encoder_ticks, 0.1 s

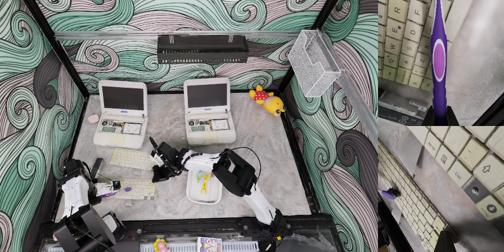R joints 56 131 87 -19 -33 39, 212 169 14, -23 62 -75, 34 -67 -66, 0. L joints 34 68 34 -54 -4 106, 133 408 46, 0 8 -100, -95 -30 -2, 13. Camera -111 33 987, 53 -3 -84, -3 -100 1
2686,3539,3043,1829,1672,2495,0,2431,2819,2433,1438,2002,3257,13

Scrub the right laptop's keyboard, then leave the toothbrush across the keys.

2687,3548,3036,1809,1693,2499,0,2516,2828,2419,1442,1977,3296,11
